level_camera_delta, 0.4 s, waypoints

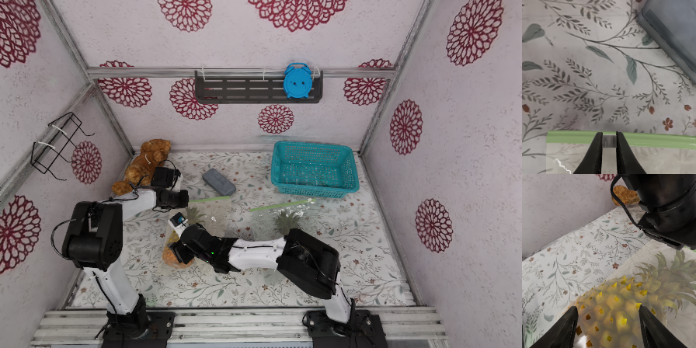R -270 759 356, -76 49 44, 58 18 80, 59. L -313 838 561, 15 87 48, 99 -16 -1, 13. Camera 883, 0 76 64, 100 0 0

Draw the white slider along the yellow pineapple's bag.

R515526495497500493499 L559475492500499499487
